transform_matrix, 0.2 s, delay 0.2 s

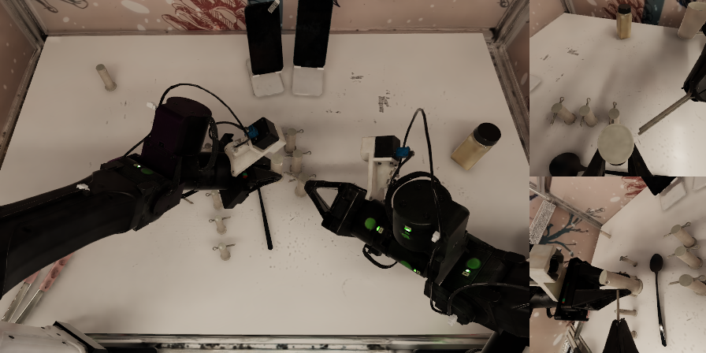R 249 -39 177, 64 69 -34, 20 -57 -79, 3. L 298 23 136, 25 -82 -51, -96 -29 0, 19. Camera 9 30 700, 44 1 -90, 1 -100 -1
right matrix: 0.746 0.200 0.636 0.249 -0.437 -0.574 0.693 -0.039 0.503 -0.794 -0.340 0.177; gripper: 0.003
left matrix: 0.149 -0.956 0.254 0.298 -0.491 -0.294 -0.820 0.023 0.859 -0.003 -0.513 0.136; gripper: 0.019

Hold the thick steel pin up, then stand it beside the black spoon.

right matrix: 0.730 0.211 0.650 0.255 -0.459 -0.553 0.695 -0.034 0.507 -0.806 -0.307 0.190; gripper: 0.000
left matrix: 0.148 -0.956 0.254 0.298 -0.491 -0.294 -0.820 0.023 0.858 -0.003 -0.513 0.136; gripper: 0.000
